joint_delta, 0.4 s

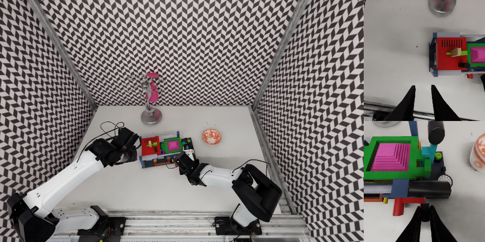R joints 49 90 41 -5 25 31, 288 -83 45, 66 11 -74, 16 -99 0, 17. L joints -35 73 67 -63 -20 -41, 261 192 181, 46 8 -88, 17 -98 0, 30. Camera -107 -60 880, 63 0 -77, 0 -100 -1

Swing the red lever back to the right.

R500499498504500500489 L500500500500500500499
